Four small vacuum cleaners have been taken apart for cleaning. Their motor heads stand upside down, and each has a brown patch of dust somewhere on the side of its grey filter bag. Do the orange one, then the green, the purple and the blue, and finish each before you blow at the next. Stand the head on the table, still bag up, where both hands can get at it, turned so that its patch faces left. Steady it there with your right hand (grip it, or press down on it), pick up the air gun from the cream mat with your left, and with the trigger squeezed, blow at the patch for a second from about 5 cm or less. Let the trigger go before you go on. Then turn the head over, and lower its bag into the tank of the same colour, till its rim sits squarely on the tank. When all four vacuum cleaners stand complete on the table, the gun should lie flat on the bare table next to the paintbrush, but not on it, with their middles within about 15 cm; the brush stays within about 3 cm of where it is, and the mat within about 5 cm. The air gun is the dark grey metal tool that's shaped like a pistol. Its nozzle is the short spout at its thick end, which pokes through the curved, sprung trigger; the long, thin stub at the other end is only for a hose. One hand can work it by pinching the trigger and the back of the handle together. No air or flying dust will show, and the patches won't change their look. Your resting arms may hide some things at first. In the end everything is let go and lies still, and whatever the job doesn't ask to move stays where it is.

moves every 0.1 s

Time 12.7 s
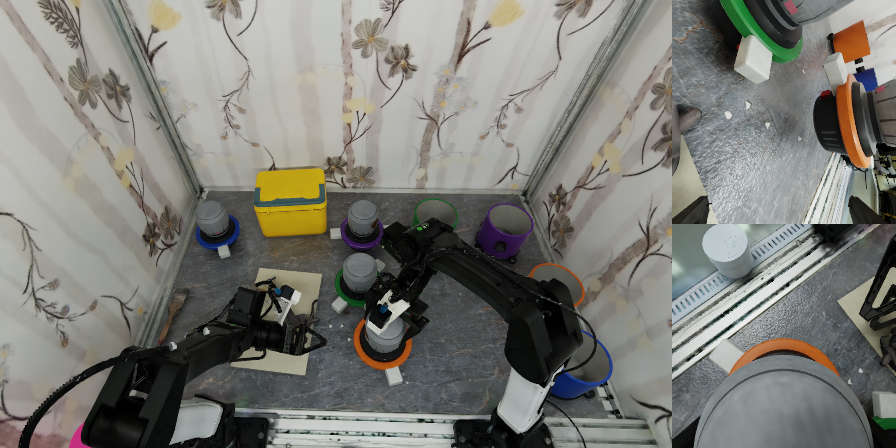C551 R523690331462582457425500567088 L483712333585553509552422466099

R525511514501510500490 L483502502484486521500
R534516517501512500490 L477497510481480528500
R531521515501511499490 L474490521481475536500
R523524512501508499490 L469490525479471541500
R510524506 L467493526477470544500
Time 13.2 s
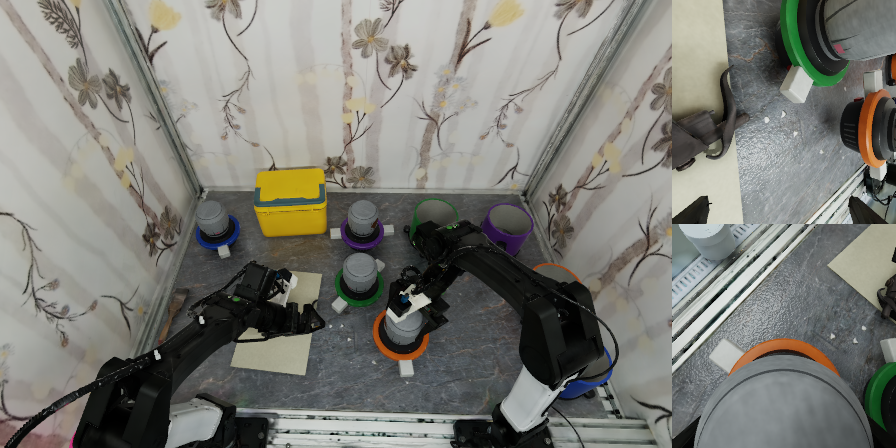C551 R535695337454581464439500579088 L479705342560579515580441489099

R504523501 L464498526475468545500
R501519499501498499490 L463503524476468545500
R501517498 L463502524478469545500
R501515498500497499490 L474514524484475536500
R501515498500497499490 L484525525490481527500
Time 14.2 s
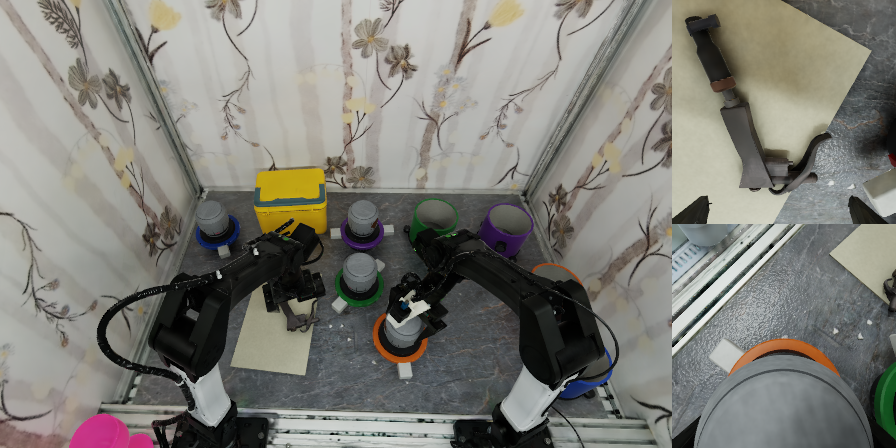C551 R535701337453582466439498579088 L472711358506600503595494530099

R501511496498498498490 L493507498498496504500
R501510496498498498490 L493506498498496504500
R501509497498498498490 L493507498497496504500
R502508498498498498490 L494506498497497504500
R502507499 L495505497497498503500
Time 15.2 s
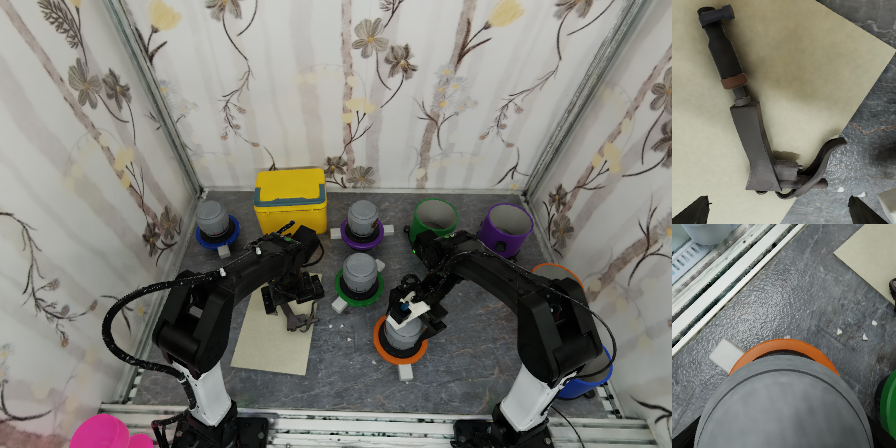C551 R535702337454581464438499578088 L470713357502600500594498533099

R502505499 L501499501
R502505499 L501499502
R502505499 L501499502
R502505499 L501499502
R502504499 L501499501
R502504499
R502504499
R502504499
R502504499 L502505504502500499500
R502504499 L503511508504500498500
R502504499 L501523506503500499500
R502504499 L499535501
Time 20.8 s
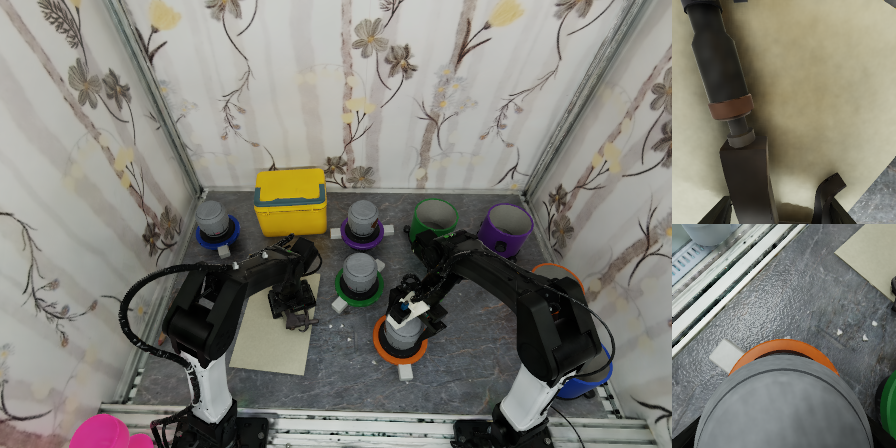C551 R535702337454581464438500578088 L468726359500600502594500535066

R502504499 L507501499499502497490
R502504499 L507501499499501497490
R502504499 L506501500499501497490
R502504499 L506501499499501497490
R502504499 L505501500
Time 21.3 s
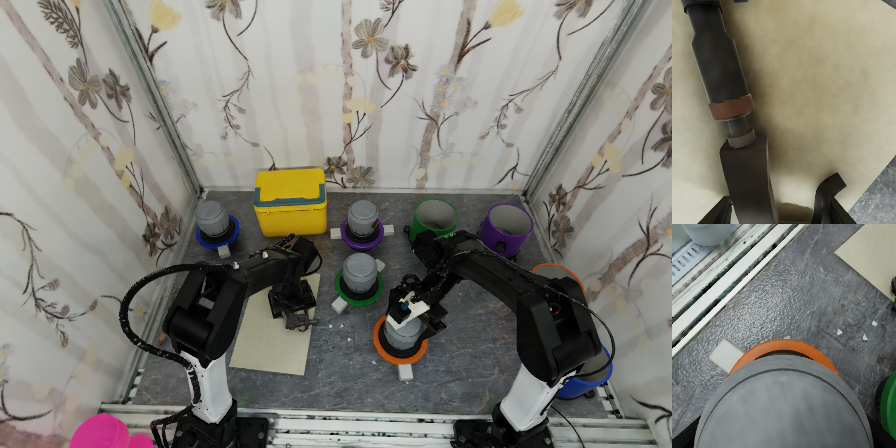C551 R535702337454581464438500578088 L468726359499600502594500534066

R502504499 L505501500
R502504499 L505501500
R502504499 L504501500
R502504499 L504501500
R502504499 L504501500
R502504499 L504501500
R502504499 L504501500
R502504499 L504501500
R502504499 L504501500
R502504499 L504501500
R502504499 L502493495498500499490
R502504499 L501485491496500499490
R502504499 L509466495502501498490
R502504499 L517447500508501496490
R502504499 L534434501519506495490
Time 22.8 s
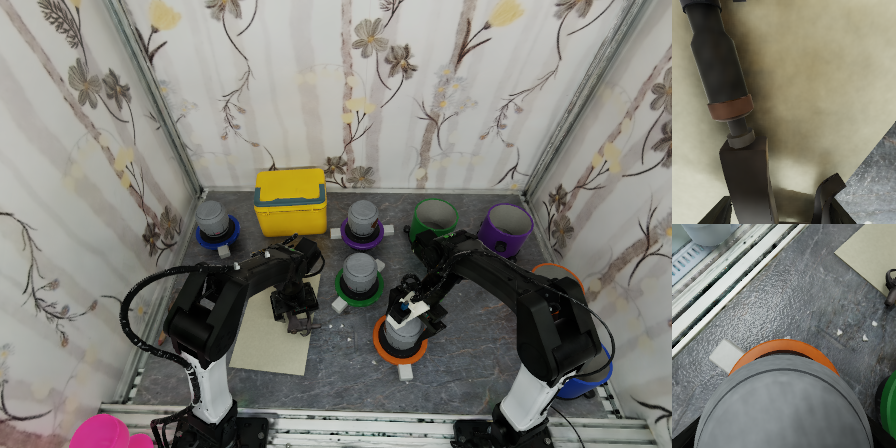C551 R535702337454581464438500578088 L471723355502600496596499529066

R502504499 L548423503530509493490
R502504499 L558423501536510491490
R502504499 L560430499538509491490
R502504499 L554447501533506491490
R502504499 L550460504529503491490
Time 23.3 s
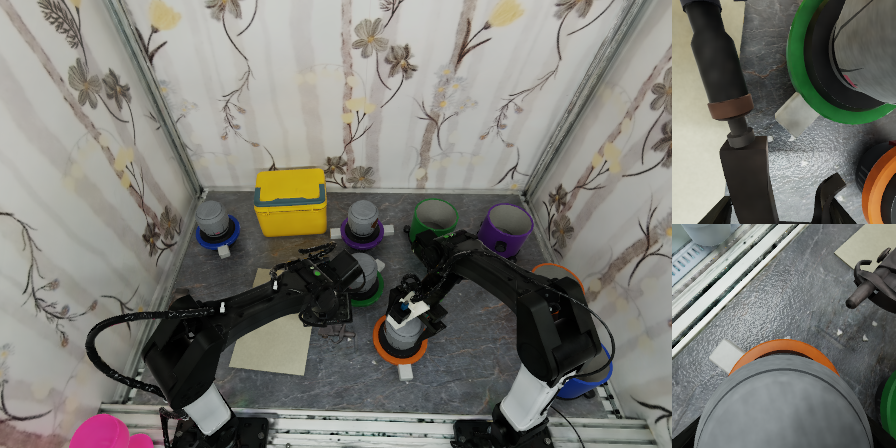C551 R535702337454581464438500578088 L496706345514597519599486502066

R502504499 L533474511522498493490
R502504499 L521481517518495494490
R502504499 L509483523516492495490
R502504499 L504483524514492496490
R502504499 L503480523514492496490
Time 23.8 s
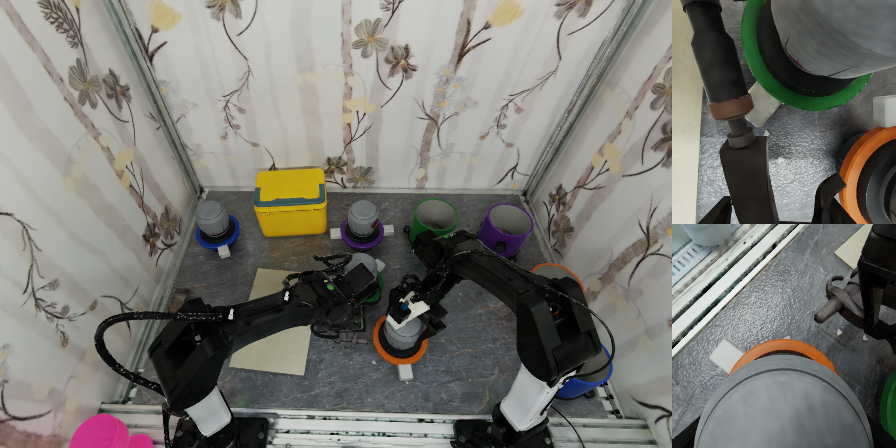C551 R535702337454581464438500578088 L502706343515596524599485498066

R502504499 L503478523514493495490
R502504499 L504477523514493495490
R502504499 L504477522514493495490
R502504499 L503478520512494495490
R502504499 L502480516510495496490
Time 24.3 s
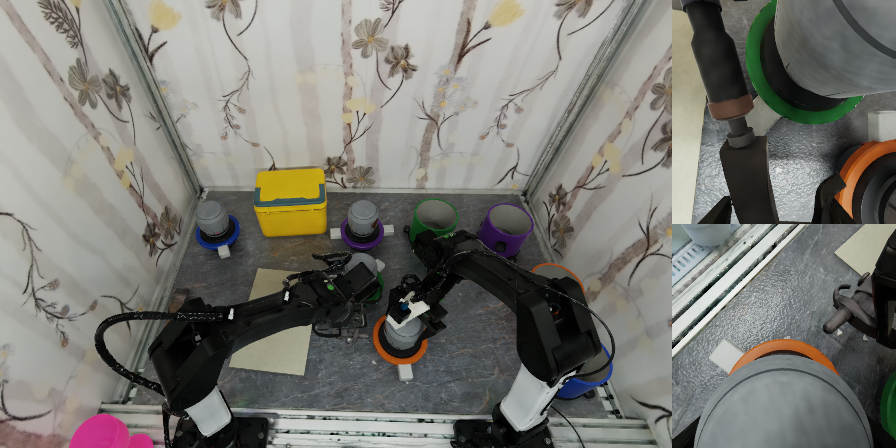C551 R535702337454581464438500578088 L502705346516594530599483501066

R502504499 L501482512508497496490
R502504499 L501486508506498497490
R502504499 L501491505503500498490
R502504499 L501497502
R502504499
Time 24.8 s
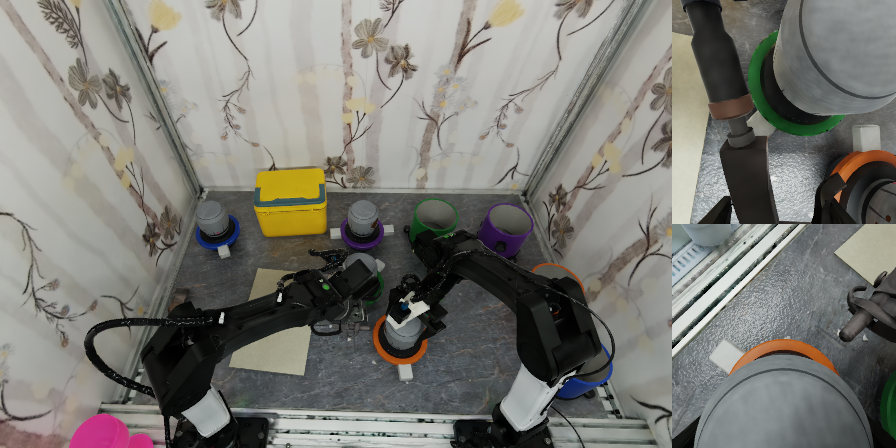C551 R535702337454581464438500578088 L503701348518591536598480502066

R502504499
R502504499
R502504499
R502504499
R502504499
R502504499 L500502499
R502504499 L500502499
R502504499 L500502499
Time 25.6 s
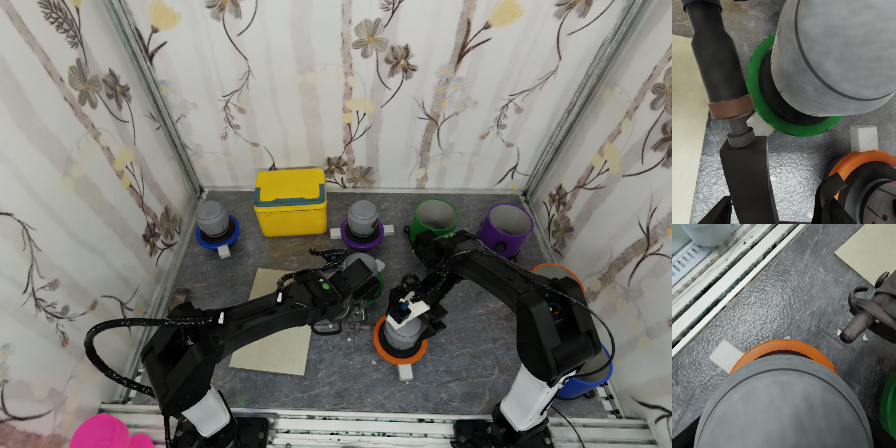C551 R535702337454581464438500578088 L503701348518591537598480502066

R502504499
R502504499 L500502499
R502504499
R502504499
R502504499
R502504499
R502504499
R502504499
R502504499
R502504499
R502504499
R502504499
R502504499
R502504499
R502504499 L491497497498503502490
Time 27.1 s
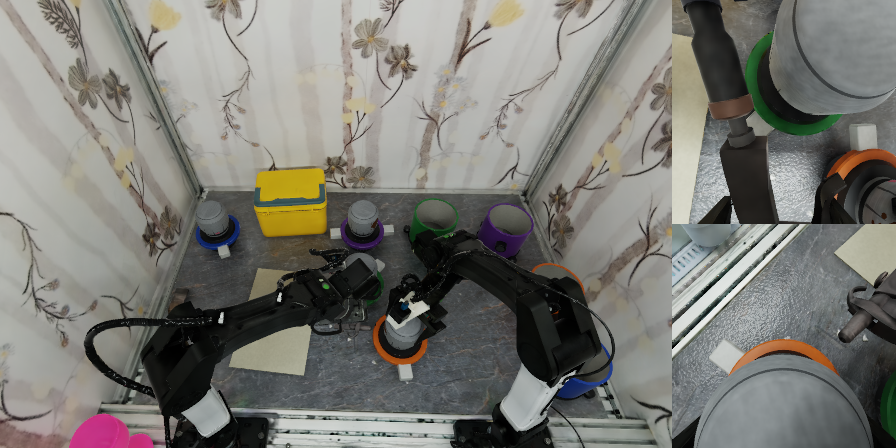C551 R535702337454581464438500578088 L503701348519591536598480501066

R502504499 L482494495496506502490
R502504499 L458500496491508505490
R502504499 L439504496487509507490
R502504499 L424516494484509510490
R502504499 L419528490481510513490
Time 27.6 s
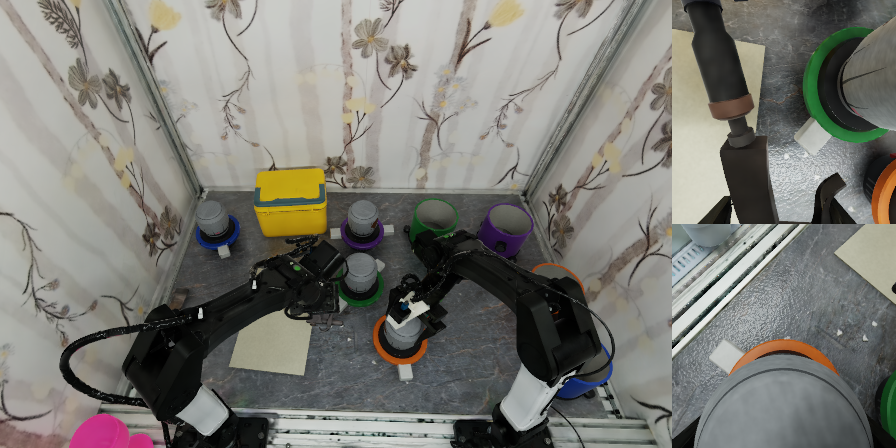C551 R535702337454581464438500578088 L487701352515595527599485501066

R502504499 L424539488479510512490
R502504499 L429543489480509511490
R502504499 L450545490484507508490
R502504499 L467547489487505505490
R502504499 L486540488491505502490
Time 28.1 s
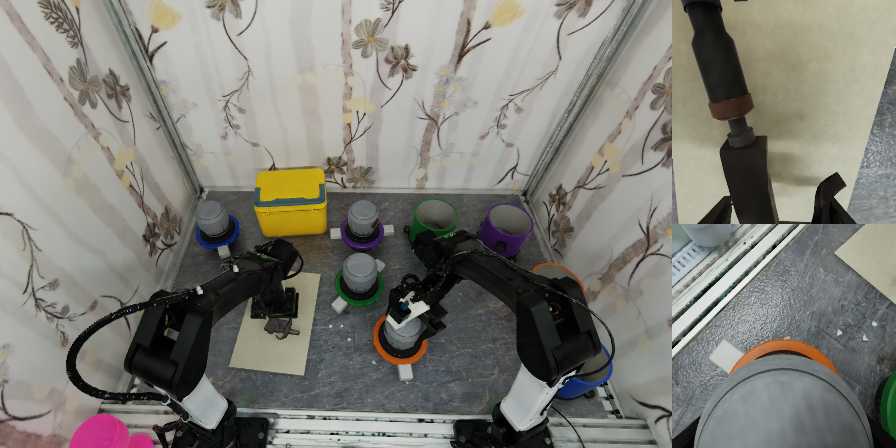C551 R535702337454581464438500578088 L459718352502600505600498500066

R502504499 L496533489494504500490
R502504499 L499525490496503500490
R502504499 L499520489496502500490
R502504499 L499515488496501500490
R502504499 L498510488496501500490
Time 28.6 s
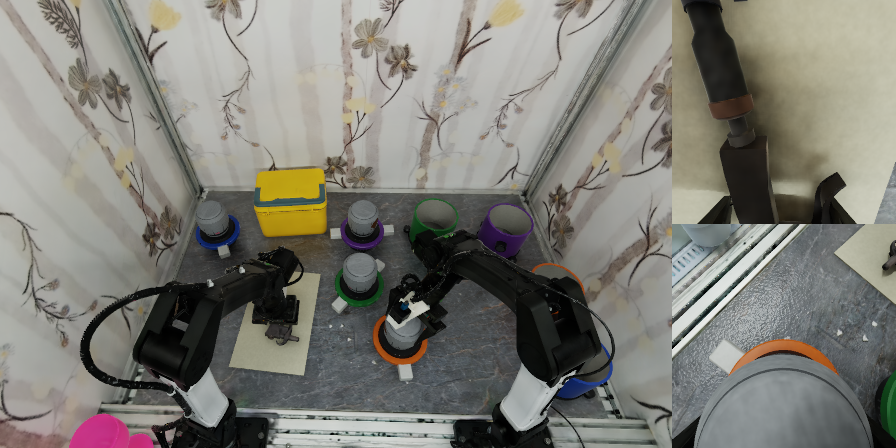C551 R535702337454581463438500578088 L459724352502600504600498497066

R502504499 L498508488495500500490
R502504499 L498507487495500501490
R502504499 L498507486495500501490
R502504499 L498507487495500501490
R502504499 L498506487495500501490
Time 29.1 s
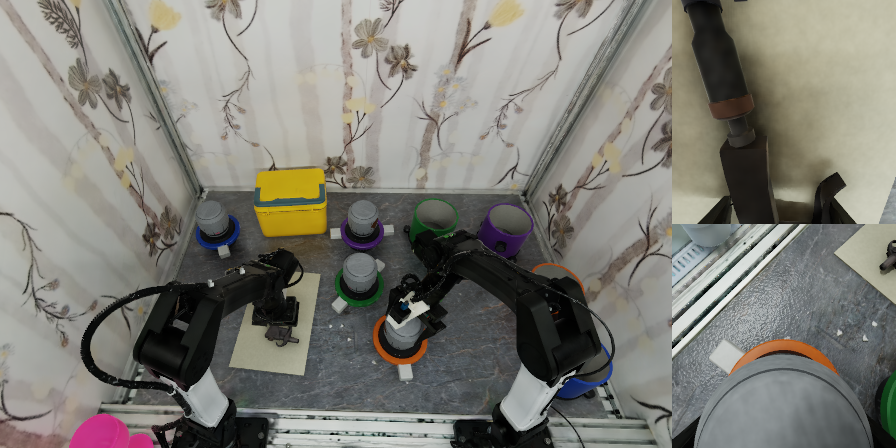C551 R535702337454581463438500578088 L459725351502600504600498497066

R502504499 L499504491496500500490
R502504499 L500502494
R502504499 L500501495
R502504499 L499501496
R502504499 L499501496
R502504499 L499501496
R502504499 L499501496
R502504499 L499501496
R502504499 L499501496
R502504499 L499501496
R503504499 L499501496
R502504499 L499501496
R502504499500500498514 L499501496499500501534
R502504499500500498512 L499501496499500501534
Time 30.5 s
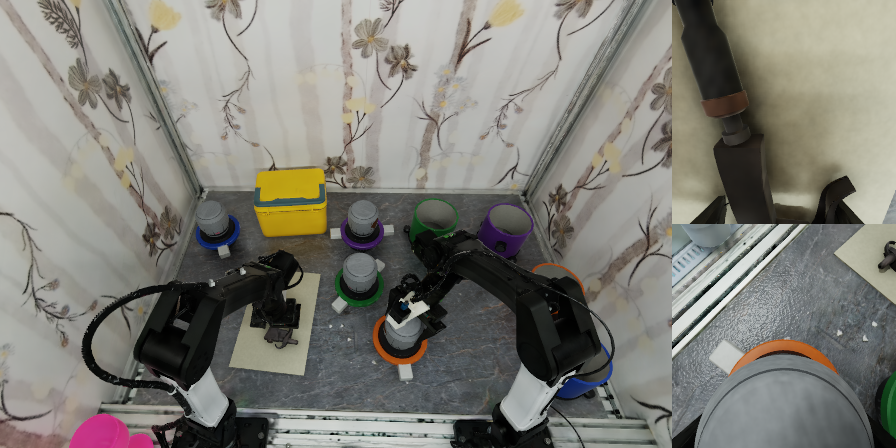C551 R535702336454580463438501578093 L459726349503600500600497497086

R503504499500500498510 L499500498499500501525
R502500502 L498498507
R502498503503500499500 L500497511504500501500
R502498503503500499500 L501497511504500500500
R503493502502500498500 L501497511504500500500
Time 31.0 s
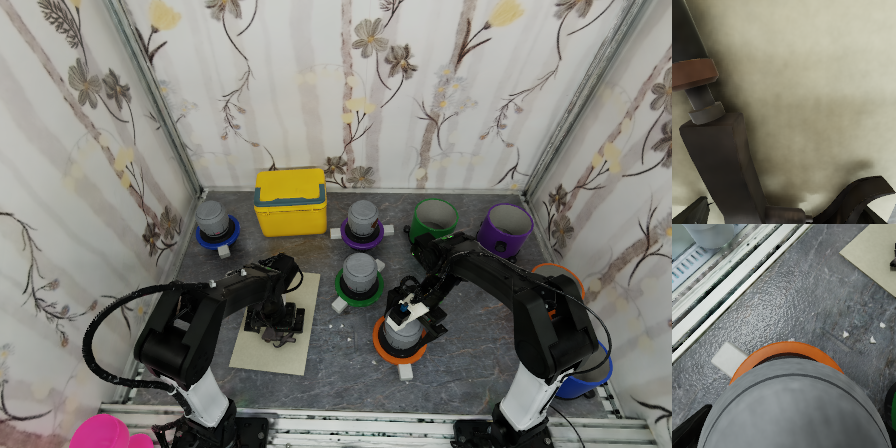C551 R535703335454580461438502578098 L458727347501600498600499496099

R505489500501500498500 L502497510504500499500
R507478500500500498500 L500489502501500500500
R509467500499499498500 L497481493496500501500
R510452501498500499500 L503461493496498502500
R511444501498501500500 L510444494498497502500
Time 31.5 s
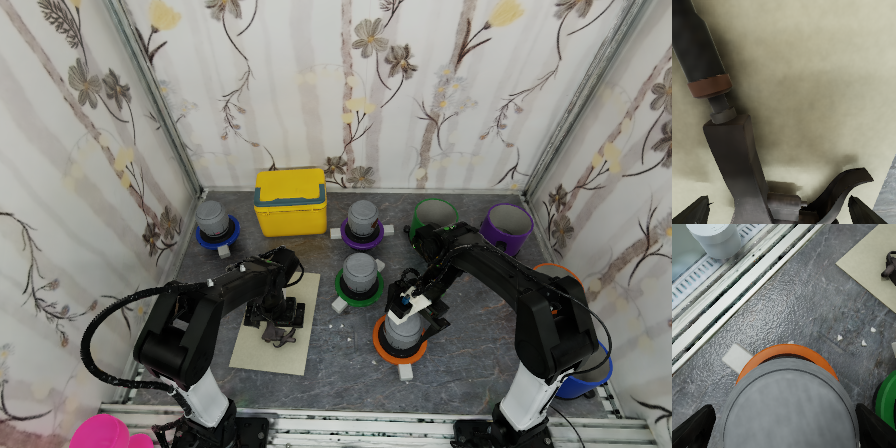C551 R535695337455580460437503577098 L459720349500600498600500497099

R513443505491517503500 L531439496500499502500
R513444507485532506500 L548443493500501503500
R517453504474546508500 L558453487498503504500
R518460502468553509500 L557462485497503505500
R520467499463557511500 L554468483497502506500
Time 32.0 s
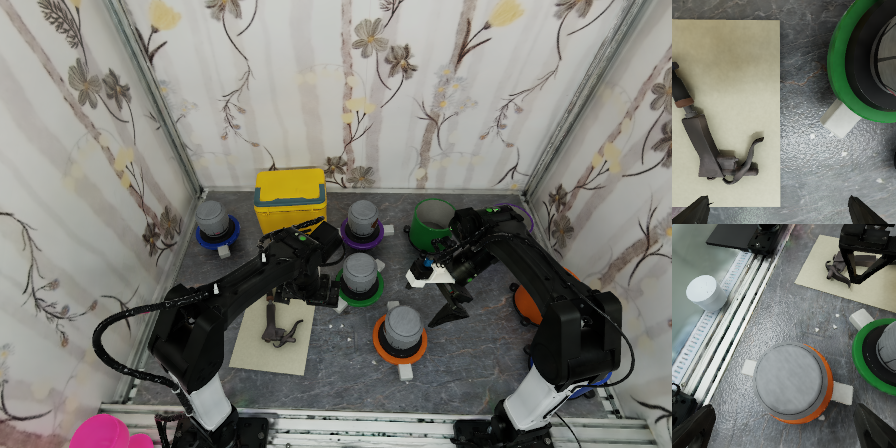C551 R543679340434569470475518595098 L483697352502600506599499489099

R520472498459558512500 L552468483498502505500
R520472501458558513500 L553468481500503503500
R521472504459558514500 L552468480501504502500
R523473506459557515500 L552473478502505502500
R524474507460556516500 L553477477503506502500
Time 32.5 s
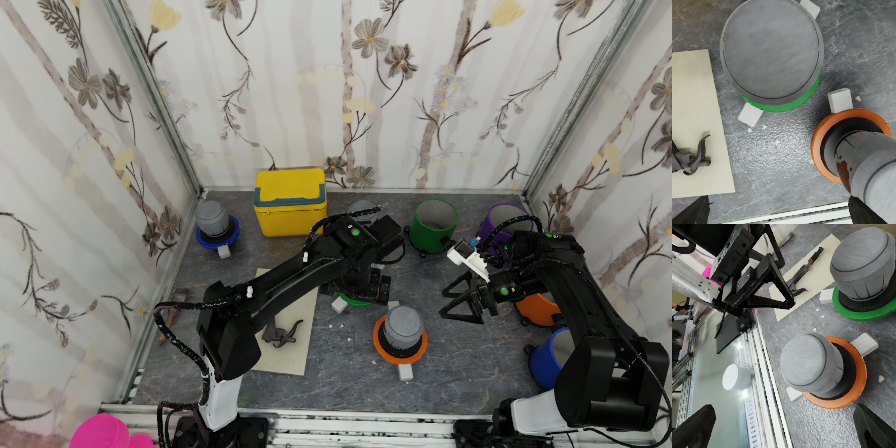C551 R553672338414550498536564568098 L511682348506599512598497478099

R526475507460554517500 L555485475504507501500
R527477507461553518500 L557491473506508501500
R529479507461552519500 L554503475505507500500
R530480507462552520500 L552513479505507499500
R532481507463551520500 L527519487502503502500
